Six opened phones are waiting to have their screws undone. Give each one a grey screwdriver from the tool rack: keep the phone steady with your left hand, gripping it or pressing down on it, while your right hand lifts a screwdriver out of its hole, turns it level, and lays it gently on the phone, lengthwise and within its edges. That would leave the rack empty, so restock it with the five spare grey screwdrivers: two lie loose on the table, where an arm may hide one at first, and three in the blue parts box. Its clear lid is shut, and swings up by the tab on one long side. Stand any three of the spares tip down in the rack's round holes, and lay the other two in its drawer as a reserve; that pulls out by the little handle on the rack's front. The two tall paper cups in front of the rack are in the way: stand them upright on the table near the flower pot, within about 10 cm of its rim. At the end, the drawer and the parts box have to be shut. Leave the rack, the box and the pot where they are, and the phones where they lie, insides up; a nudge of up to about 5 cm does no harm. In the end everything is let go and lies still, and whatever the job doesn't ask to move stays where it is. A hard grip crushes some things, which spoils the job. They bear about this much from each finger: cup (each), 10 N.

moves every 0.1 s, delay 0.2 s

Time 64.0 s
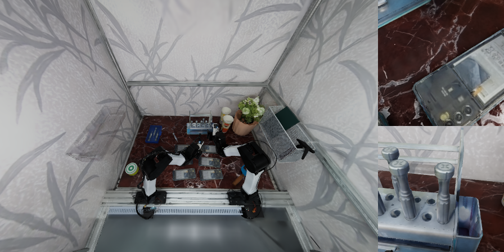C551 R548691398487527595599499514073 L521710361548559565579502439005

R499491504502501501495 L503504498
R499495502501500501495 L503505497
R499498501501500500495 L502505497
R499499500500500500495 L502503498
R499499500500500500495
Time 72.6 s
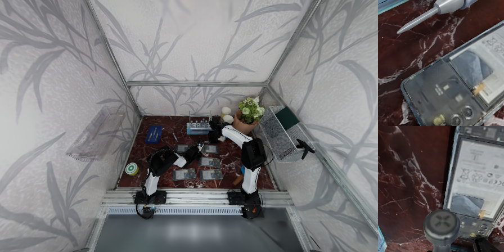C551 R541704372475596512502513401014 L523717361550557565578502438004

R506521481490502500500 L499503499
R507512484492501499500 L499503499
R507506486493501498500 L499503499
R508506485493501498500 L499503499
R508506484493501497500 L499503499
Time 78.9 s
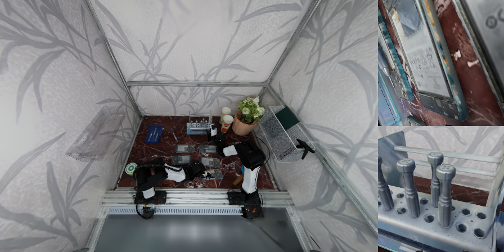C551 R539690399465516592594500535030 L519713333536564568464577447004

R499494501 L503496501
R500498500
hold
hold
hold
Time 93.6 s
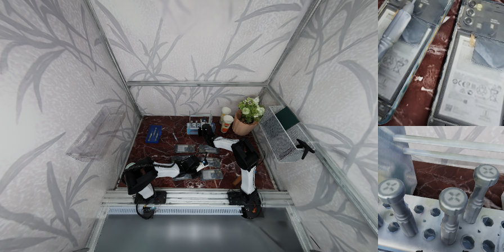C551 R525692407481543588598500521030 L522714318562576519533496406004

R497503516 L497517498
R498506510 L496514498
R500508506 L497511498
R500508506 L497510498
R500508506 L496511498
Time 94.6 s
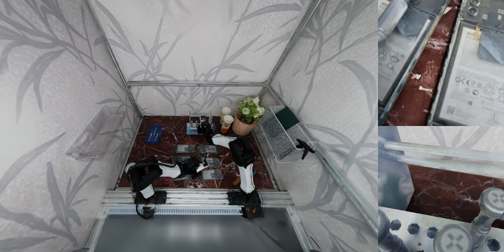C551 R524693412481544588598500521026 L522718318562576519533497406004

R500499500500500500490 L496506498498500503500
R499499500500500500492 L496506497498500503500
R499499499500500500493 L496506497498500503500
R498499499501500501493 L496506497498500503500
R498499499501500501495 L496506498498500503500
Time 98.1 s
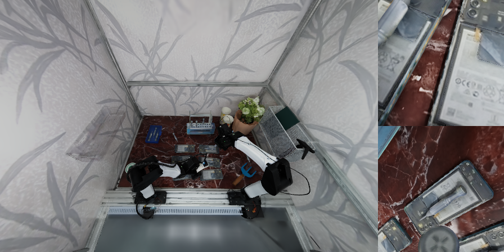C551 R552689354484594531563534430014 L522718318563576519533497406004

R475526411460531525500 L496506498498500503500
R475525419464526522500 L496506498498500503500
R477522430468523519500 L496506498498500503500
R482526450477517514500 L496506497498500503500
R487530463483512510500 L496506497498500503500
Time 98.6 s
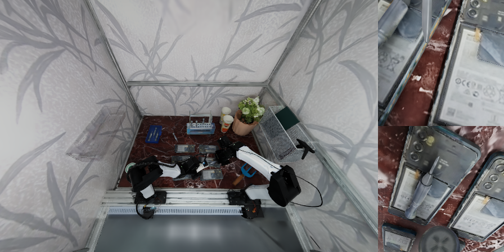C551 R544701323461592497526508404014 L522718318563576519533497406004

R495530475488507505500 L496506497498500503500
R499527482491503501500 L495506498498500503500
R501518488494501500500 L495506498498500503500
R502512489495501500500 L496506498498500503500
R503506489496501500500 L496506497498500503500
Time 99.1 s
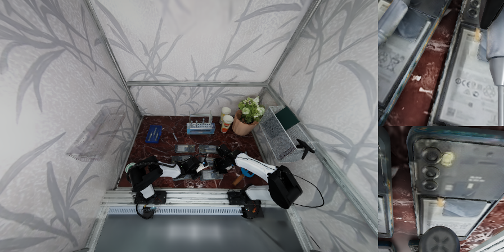C551 R542710317456589491519499402014 L522718318563576519533497406004

R503505488495500499500 L496506497498500503500
R504505487495500499500 L496506497498500503500
R505505487495500499500 L496506498498500503500
R504509489496500499500 L495506498498500503500
R501511494 L496506498498500503500
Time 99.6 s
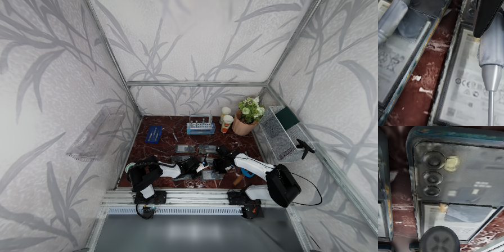C551 R542711316455589490518498402014 L522718318563576519533497406004

R500512498 L496506497498500503500
R499513500 L496506497498500503500
R500513499 L496506497498500503500
R501511499499500500500 L495506498498500503500
R500507499 L495506498498500503500
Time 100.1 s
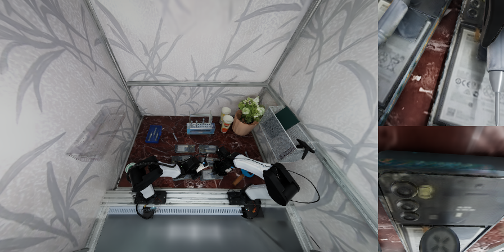C551 R543716314456589488518496402014 L522718318563576519533497406004

R500504500 L496506497498500503500
R500502500 L496506497498500503500
R501502499 L496506497498500503500
R501502499 L495506498498500503500
R501502499 L495506498498500503500
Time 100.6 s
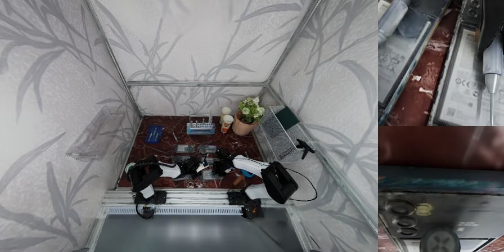C551 R542717314456589488518496402014 L522718318563576519533497406004

R501502499 L496506498498500503500
R501502499 L496506497498500503500
L496506497498500503500
L496506497498500503500
L495506498498500503500
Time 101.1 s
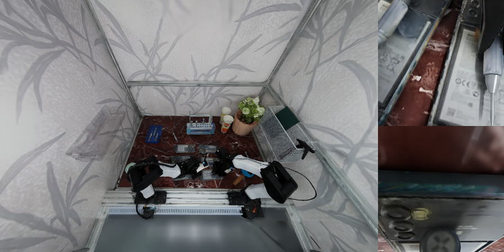C551 R542717314456589487518495402014 L522718318563576519533497406004

R501500499500500500514 L495506498498500503500
R501500499500500500512 L496506497498500503500
R500500500500500499508 L496506497498500503500
L496506497498500503500
L495506498498500503500
R500499502 L495506498498500503500
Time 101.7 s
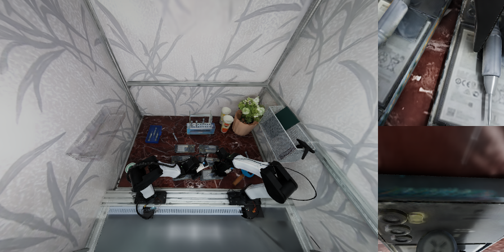C551 R543718314456589487518495402025 L522718318563576519533497406004

R498487504502500501500 L496506497498500503500
R497474506504500502500 L496506497498500503500
R498464506504500501500 L496506497498500503500
R501460505505499500500 L495506498498500503500
R504467513509494493500 L498492499499500502500
R507475522514489487500 L500479500500500501500
R505481540524482482500 L498465496498502501500
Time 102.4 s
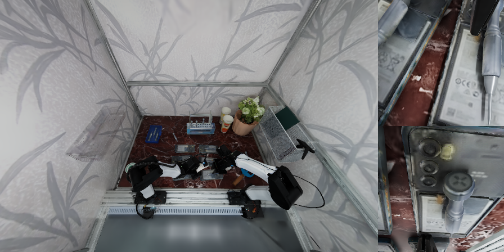C551 R541706317454588492519501402025 L522718318563576519533497406004

R504486553532477479500 L497451494497504500500
R503488560537474477500 L487448493491508498500
R502487565539473476500 L475454490484513498500
R499483570542473477500 L451474488473515501500
R497479573543473477500 L437488483464518502500
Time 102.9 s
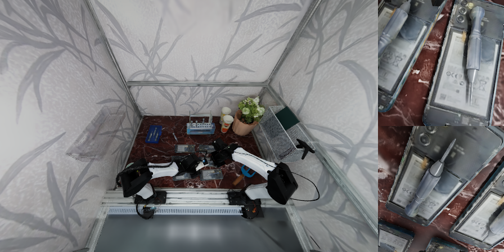C551 R540701336475595517550528418025 L515706318560580508530487406004

R497478573544473477500 L433488481462518501500
R496477573544473477500 L436484480462519498500
R495476574545473477500 L442481479464518496500
R493475573545473477500 L446478481465516495500
R493474572546473477500 L451479481468513495500
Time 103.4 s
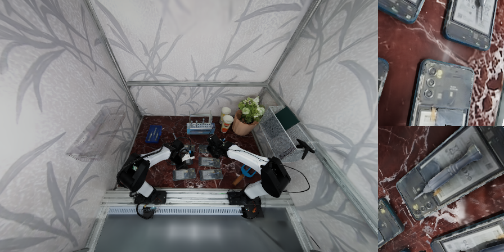C551 R539697356485586549578540453025 L490707321553579471525453415004

R493471571546474478500 L456480484471511496500
R494467572547474479500 L465490486476508496500
R492462572548475480500 L471500490480506498500
R491460568548475481505 L482505490485504498500
R489458565546476482505 L491506491490502499500
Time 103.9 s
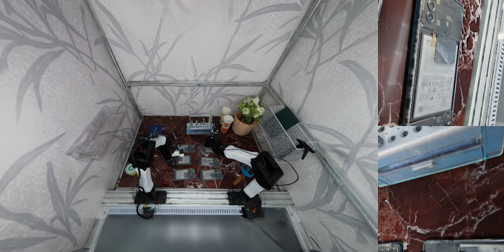C551 R537695381481558580597526505026 L472710319550563440518425437004

R490463554540479486500 L497498494495501498500
R491466545534482489500 L499493496497500498500
R493469534527487494500 L500492496497500498500
R495471527521491497500 L500492496497500499500
R495472518516495500500 L500492496497499499500
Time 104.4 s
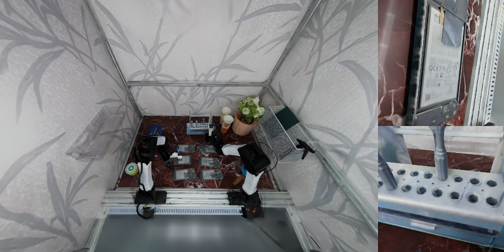C551 R537695397471538588595505529030 L471713318549560437517422440004

R495475513512497501500 L500492496497499499500
R496476510510498502500 L500492497497499499500
R497478509509499502500 L500493497
R498480509509499502500 L501495499
R498480509508499502500 L501496500
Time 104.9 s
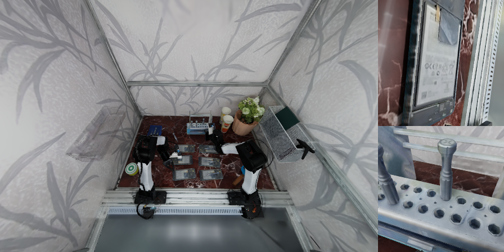C551 R536693399468532589594501534030 L470712317549558435517421441004

R499483508507500502500 L502498501
R500488505505500502500 L502499502
R500495502 L501499502
L501499502
R501502500
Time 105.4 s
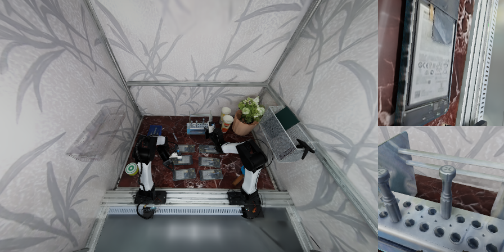C551 R535688401467525591594500534030 L471711317550557435517420443004

R501503499
R501502499
R500502499
R500502499
R500502499
R500502499
R500502499
R500502499
R500502499
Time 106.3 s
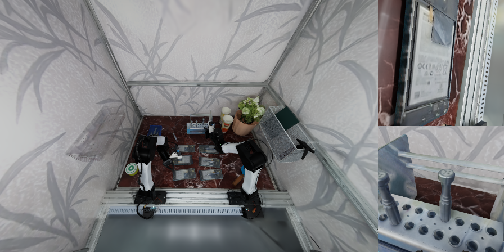C551 R535688402467524591594500534030 L471711317550557435517420442004

R500502499
R500502499
R500502499
R500502499
R500502499
R498505505 L500507501
R497508511 L500512502502500500500
R494511521 L500517502
R492508529500500499500 L500520500
R492502531 L499520498
R492500530 L499521495497500501500
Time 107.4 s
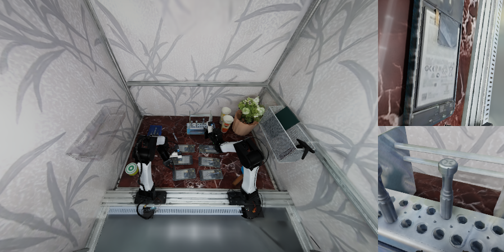C551 R533693407467526591594500534030 L471713319551560438516423438004

R492499526 L499520494495500501500
R492500524 L499519493495500501500
R494499520 L499516493495500501500
R495497518500500500500 L499512493496500501500
R498498512 L499510493496500501500
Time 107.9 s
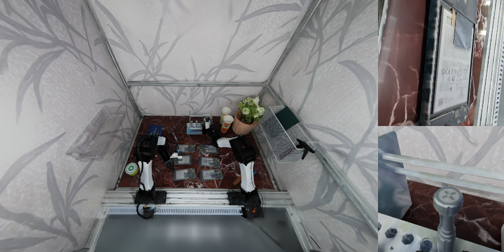C551 R530693416467526591594500534030 L471716319551560438516422439004

R499499508 L499509492496500501500
R501500504 L498509492496500501500
R501499504 L499509492496500501500
R501498504 L499507494496500501500
R500497504 L498507496
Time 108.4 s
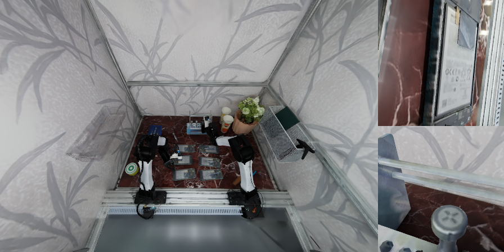C551 R530693418467526591594500534030 L471717318551558437516421441004

R500498503501500500495 L498507498
R500499502501500500495 L497507499
R500500501500500500490 L497507500502502501500
R500499501501500500490 L497507500502503501500
R500498501501500500490 L497507500502503501500
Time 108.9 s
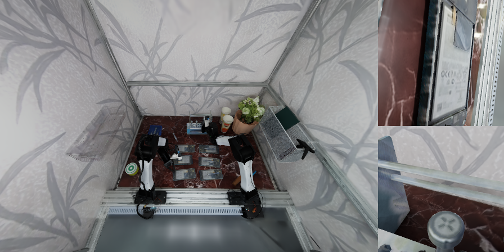C551 R530693419467526591594500534023 L472717317552556435517419444004

R500498500501500500491 L496507501502503501500
R500498500501500500493 L496507501503503501500
R500498500501500500494 L496507501503503501500
R500498500501500500495 L496507502503503501500
R500498500501500500495 L496507502503503501500
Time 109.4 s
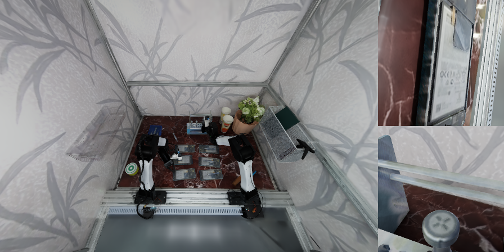C551 R530693419467526591594500534014 L472717317552555435517418445004

R500498500501500500505 L497506502503502501500
L497506502504502501500
L497506502504502501500
L497506502504502501500
L497506502504502501500
L497506502504502501500
L497506503504502501500
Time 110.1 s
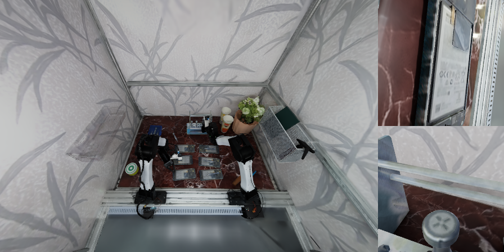C551 R530692419467525591594500534014 L472717317553555435517418445004

L497506503504503501500
L497506503504503501500
R500486499 L497506503504502501500
R500471498 L497506503504502501500
R500454498 L497506503504502501500
R500434499 L497506503504502501500
R502424494 L497506503504502501500
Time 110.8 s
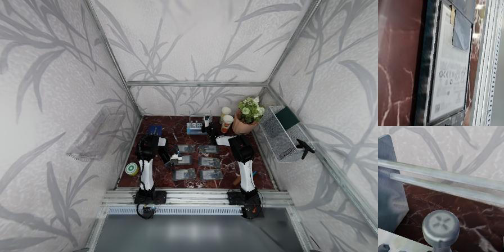C551 R530690419467527590594500534014 L472717317553555435517418445004

R504426489503500501500 L497506503504502501500
R506455469499498496500 L497506503504502501500
R507480454495495491500 L497506503504502501500
R496510435487489479500 L497506503504502501500
R484528424481483470500 L497506503504502501500
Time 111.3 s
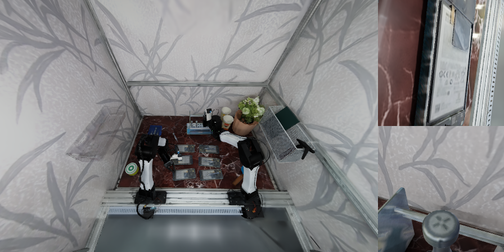C551 R532668414467523591594498535014 L472717317553555435517418445004

R471535417479477465500 L497506503504502501500
R471539412477476463500 L497506503504502501500
R476541411476476462500 L497506503504502501500
R481541411476477461500 L497506503504502501500
R483543412475478460500 L497506503504502501500
